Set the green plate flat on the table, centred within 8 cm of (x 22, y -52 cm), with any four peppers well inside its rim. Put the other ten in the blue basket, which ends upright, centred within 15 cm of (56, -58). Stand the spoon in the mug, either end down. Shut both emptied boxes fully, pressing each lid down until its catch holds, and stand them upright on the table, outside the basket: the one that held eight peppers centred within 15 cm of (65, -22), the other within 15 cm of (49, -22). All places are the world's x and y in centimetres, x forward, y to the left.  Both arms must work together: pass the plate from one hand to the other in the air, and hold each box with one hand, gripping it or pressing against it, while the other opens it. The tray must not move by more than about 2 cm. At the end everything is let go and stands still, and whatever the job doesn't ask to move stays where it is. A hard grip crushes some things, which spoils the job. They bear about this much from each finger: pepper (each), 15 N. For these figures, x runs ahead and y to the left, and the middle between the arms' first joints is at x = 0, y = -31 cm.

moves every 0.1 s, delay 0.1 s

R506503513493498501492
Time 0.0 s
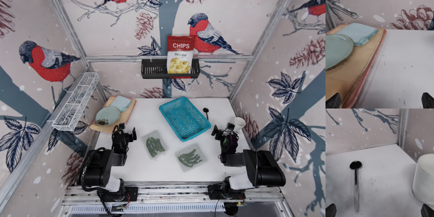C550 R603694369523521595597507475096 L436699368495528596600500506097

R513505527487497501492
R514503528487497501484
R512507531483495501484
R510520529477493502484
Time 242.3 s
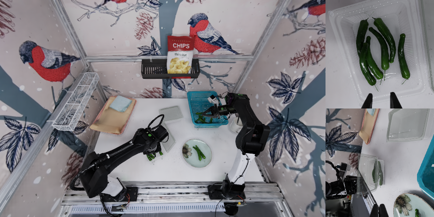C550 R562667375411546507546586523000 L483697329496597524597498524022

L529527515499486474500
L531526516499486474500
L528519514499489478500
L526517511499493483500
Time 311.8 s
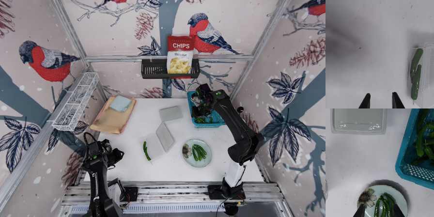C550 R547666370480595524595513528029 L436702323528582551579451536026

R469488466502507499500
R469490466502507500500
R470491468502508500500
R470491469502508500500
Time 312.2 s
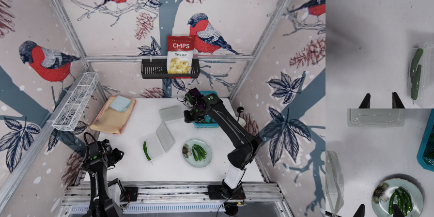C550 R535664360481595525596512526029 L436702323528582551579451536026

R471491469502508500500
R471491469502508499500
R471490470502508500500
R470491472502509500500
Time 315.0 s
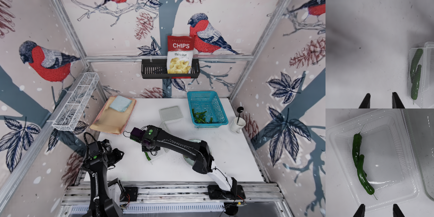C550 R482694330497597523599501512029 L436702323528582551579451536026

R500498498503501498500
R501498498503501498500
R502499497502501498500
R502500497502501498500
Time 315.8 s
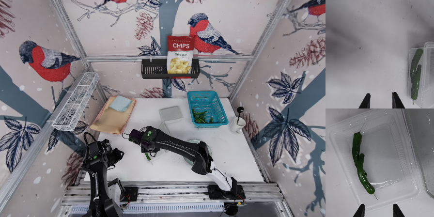C550 R482694329498597525599499511029 L436702323528582551579451536026

hold
hold
hold
R495507503498495505495
R490515505496490510495
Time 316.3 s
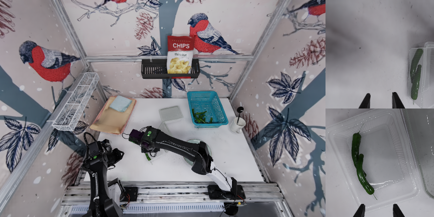C550 R482694329499597525599499511027 L436702323528582551579451536026

R485520506494486514500
R478510510493484521500
R470502513494483526500
R469500511495482527500
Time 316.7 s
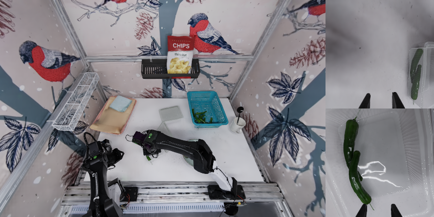C550 R482706329493598516598503520025 L436702323528582551579451536026

R472496507497485523500
R476496503498488518500
R479493502500491515500
R483495502500494512500
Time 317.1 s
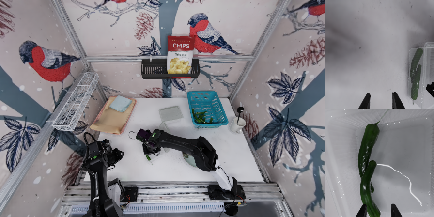C550 R477712331478597510594518530025 L436702323528582551579451536026

R488497502500495510500
R490497502500496509500
R493499502500497507500
R494499502500497507500
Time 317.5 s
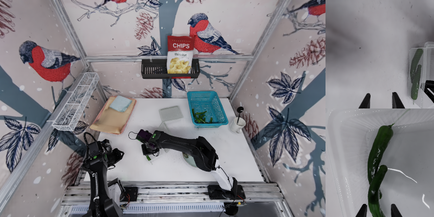C550 R474714331473596509592522533025 L436702323528582551579451536026

R493500503500497507500
R494501502499497506500
R495497503499498505500
R496497503499498505500
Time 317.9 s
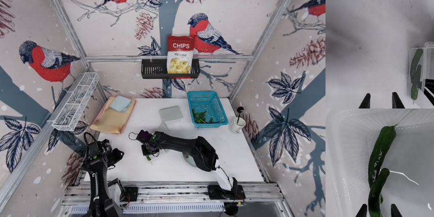C550 R473715331472595509591524534025 L436702323528582551579451536026

R497497503499498504500
R497497503500498504500
R498497503500498504500
R498497503499498504500
R499497502499499503500
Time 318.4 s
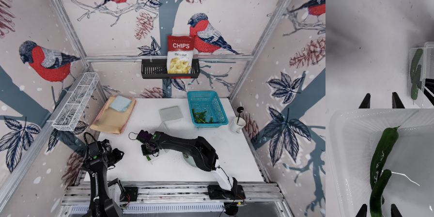C550 R473715331470595509590525535025 L436702323528582551579451536026

R498496501500499503500
R498496499
R499495498
R498493499
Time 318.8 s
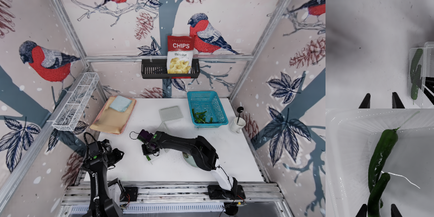C550 R473716332469595507590527535025 L436702323528582551579451536026

R498492500
R499493500
R499494500
R499496500
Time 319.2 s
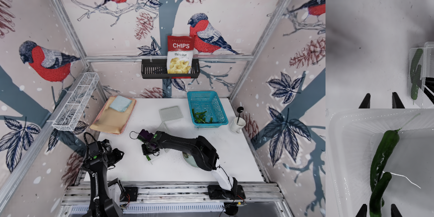C550 R473715332468594508589527535025 L436702323528582551579451536026

R500500499
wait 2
R499507500
R498512499
R497517499
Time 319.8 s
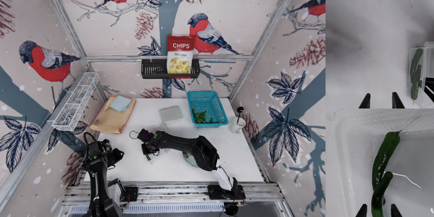C550 R472714332467594508589528536025 L436702323528582551579451536026

R497523498
R498521498499500499495
R499519498499500498495
R500518497498500498495
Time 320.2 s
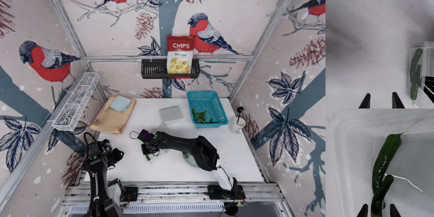C550 R471715332465593509589529536021 L436702323528582551579451536026

R500518497498500497495
R501518497498500497495
R501518497498500497495
R501517497498500497495
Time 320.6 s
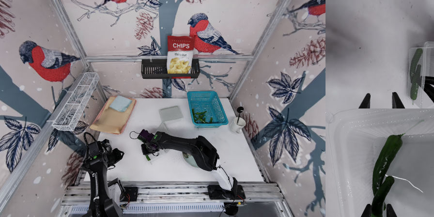C550 R471716332465593509589529536014 L436702323528582551579451536026

R501513497499500497495
R502509497
R503509497
R503509496498500497500
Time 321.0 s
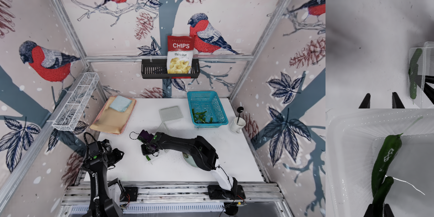C550 R471717332465593509589530536010 L436702323528582551579451536026

R503508497
R503508496
R504508497
R505508496
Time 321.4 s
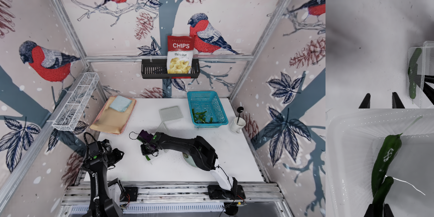C550 R470718333465593509588530536010 L436702323528582551579451536026

R505508497
R505508496
R505508496
R505508496
R505508497
R505508497
R505507497
R505508497
R507496498
R509484498
R509470499
R509457500
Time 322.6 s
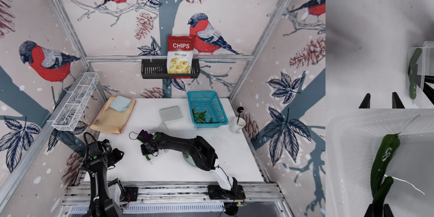C550 R472717332468595507589527535009 L436702323528582551579451536026

R506442503
R502431505502500504500
R501440506503500505500
R501453505503500505500
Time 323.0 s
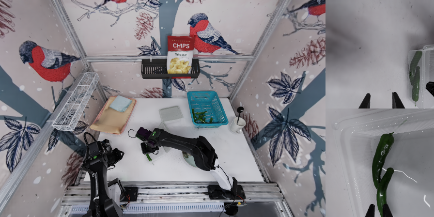C550 R473708331472596506590525535008 L436702323528582551579451536026

R502464505503500505500
R500465506503500506500
R496464508504500508500
R495463508505500509500
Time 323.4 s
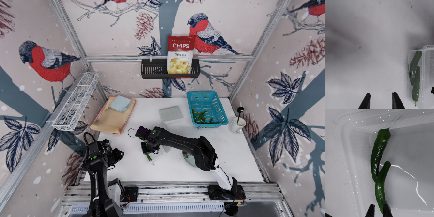C550 R475708330475597504591522534008 L436702323528582551579451536026

R494465508505500509500
R495469506504500508500
R495479505503500505500
R497492505502501503500
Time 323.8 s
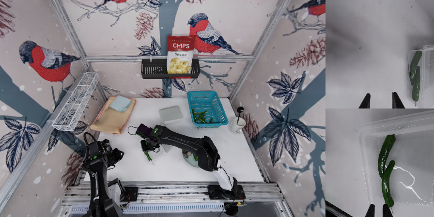C550 R474700331469595507589527536008 L436702323528582551579451536026

R499502503
R502505502
R502506501
R503506500
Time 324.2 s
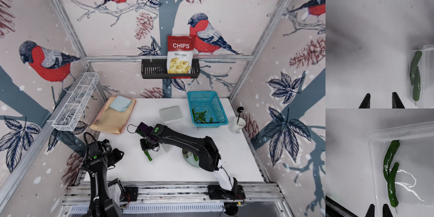C550 R472697332466594508589529536008 L436702323528582551579451536026

R502505499
R501503499
hold
hold
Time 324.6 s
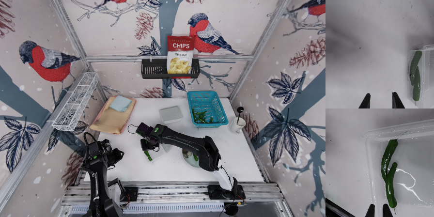C550 R473699332467594508589528536008 L436702323528582551579451536026

R505511494497495498518
R510521488495490496518
R513528485494487495510
R510526486494487497500
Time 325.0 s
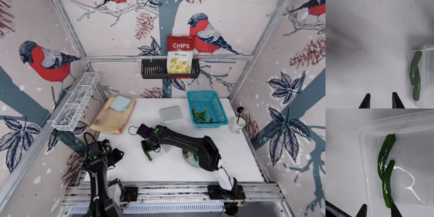C550 R475703330470595504589526538025 L436702323528582551579451536026

R506520488496488499500
R502513492497491500500
R499512494498493500500
R497510497499495501500
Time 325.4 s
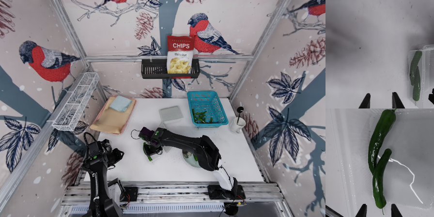C550 R478710327473596497586525545025 L436702323528582551579451536026

R498514497499496500500
R500516496499497499500
R500516496499497499500
R499517496499498499500
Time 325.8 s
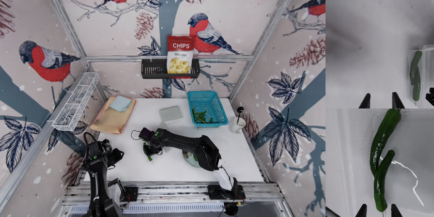C550 R478712327472596497584526547025 L436702323528582551579451536026

R499517496499498499500
R498515496498498499500
R499514496498498498500
R499512496498498498500
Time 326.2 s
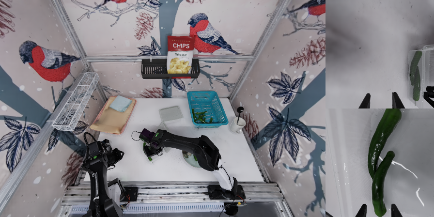C550 R477713326471596497584527547025 L436702323528582551579451536026

R500512496498498498500
R500512496498498498500
R500512496498498498500
R500512496499498498500
R500510497499498498500
R500505498
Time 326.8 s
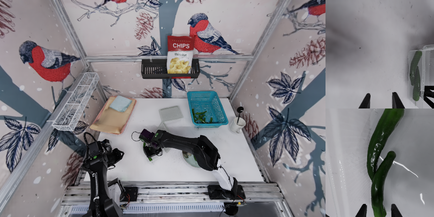C550 R477715326472596495584527548025 L436702323528582551579451536026

hold
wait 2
R498505499
R496512498
R495518497
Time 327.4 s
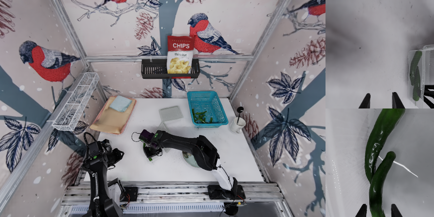C550 R477716326473596495584526548025 L436702323528582551579451536026

R495523495
R496518495500500499495
R497510495500501499495
R498508496500501499495
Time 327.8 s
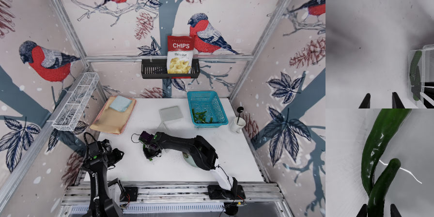C550 R476721326472596495583527549022 L436702323528582551579451536026

R500508496499501499495
R500508496499501499495
R501507496499501498495
R501507496499501498495
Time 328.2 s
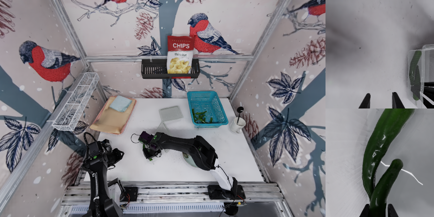C550 R475721326471596495583527549017 L436702323528582551579451536026

R502507496499500498495
R503507496499500498509
R503506497
R503506497
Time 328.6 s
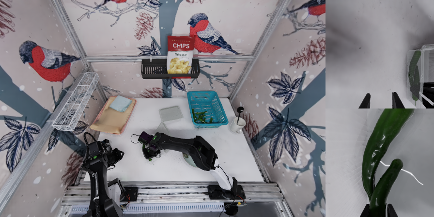C550 R475721326471596495583527548017 L436702323528582551579451536026

R504506497
R504506498
R504506498
R503506497
R503506498
R504506498
R503506498
R505493499
R507480500
R508464500
R507448502
R502431505
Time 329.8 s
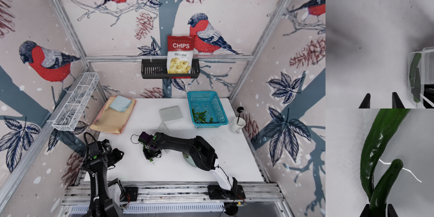C550 R477720324475597493584525548017 L436702323528582551579451536026

R499418507502500504500
R500433506503500504500
R504452504502500503500
R507468502
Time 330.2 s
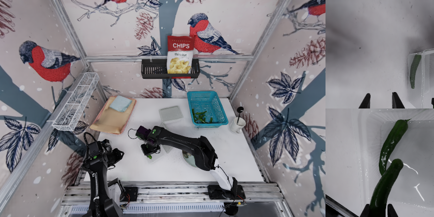C550 R476706325476597493584525548017 L436702323528582551579451536026

R504470503502500504500
R500469506503500506500
R498469507504500507500
R498469507504500507500
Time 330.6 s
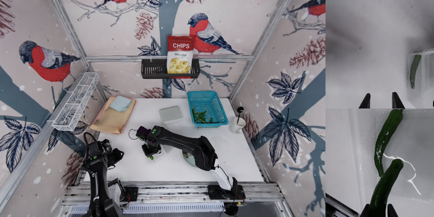C550 R478706324479597492585523547017 L436702323528582551579451536026

R497472506504500506500
R497479505503500505500
R498491504
R501501502
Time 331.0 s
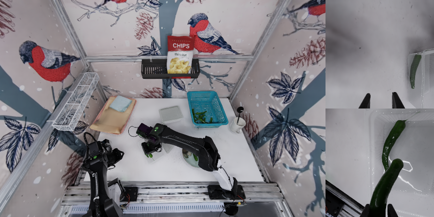C550 R477698325473596495583526548017 L436702323528582551579451536026

R501505502
R501505502
R501505502
R501505501
R500505500
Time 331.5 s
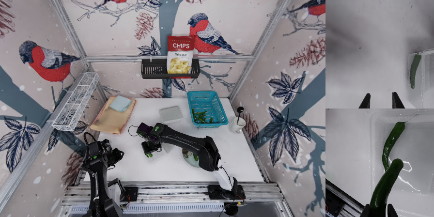C550 R477698325472596495583527548017 L436702323528582551579451536026

R500504500
R500504500
R500504500
R500504500
R513487508502499500500
R526470517505499501500
R538453524508499502500
R544438526510499503500
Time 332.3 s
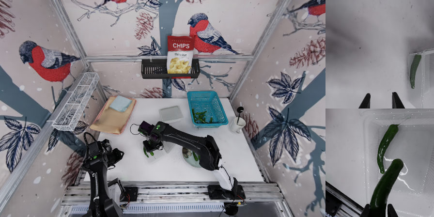C550 R480696329473596496583526549017 L436702323528582551579451536026

R544432524511498504500
R544436521511497503500
R543439521511496502500
R544439522511496502500
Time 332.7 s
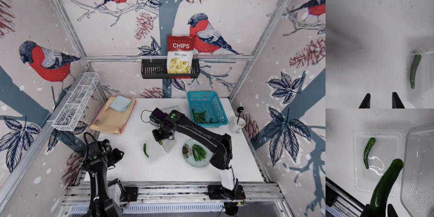C550 R493678338468595506583524551017 L436702323528582551579451536026

R543448521510496500500
R543459518509497498500
R542469515507497496500
R529479507505497497500
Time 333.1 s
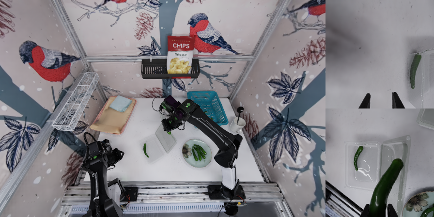C550 R507664348468594515582519554017 L436702323528582551579451536026

R529483510506497496500
R532487512506497495500
R540487518507498494500
R532486514506498496500
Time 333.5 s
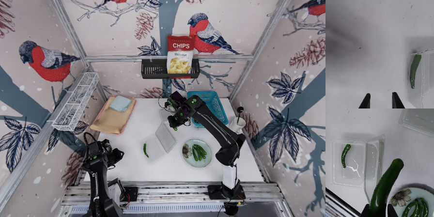C550 R514663353473595517582514555017 L436702323528582551579451536026

R532486513507498496500
R532487513507497495500
R537487517508498494500
R531489513506499495500
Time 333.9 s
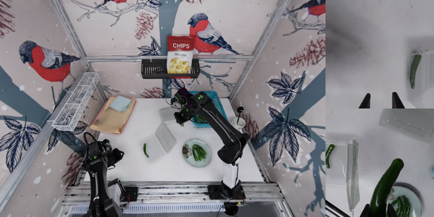C550 R524662359478595521583507556017 L436702323528582551579451536026

R531491513506498495500
R532491514506498494500
R539491518506498493500
R531491513506499495500
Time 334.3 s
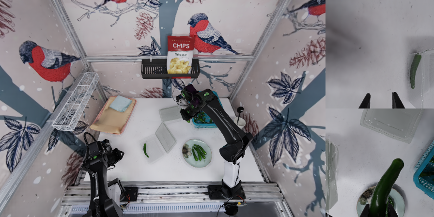C550 R536662367484595526583499555017 L436702323528582551579451536026

R530491513506498494500
R530491515506497494500
R535491519507498493500
R529491516506499495500
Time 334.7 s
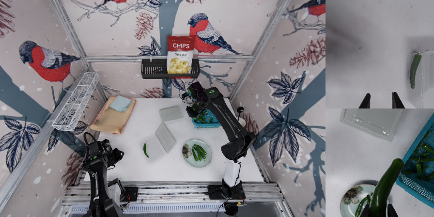C550 R544662371490595528583492556017 L436702323528582551579451536026

R528491517507499495500
R527491520508498494500
R533492525509498493500
R527493521507499495500
